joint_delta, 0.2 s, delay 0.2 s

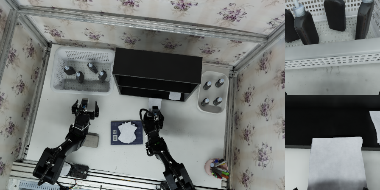R joints 36 104 46 21 24 18, 395 -89 69, 84 12 -53, 13 -99 -2, 65. L joints -12 88 22 40 -21 -2, 375 285 78, 89 18 -41, 14 -98 -13, 94. Camera 157 -62 1481, 22 4 -97, 20 -98 1

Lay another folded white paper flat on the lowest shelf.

R442556556510471466499
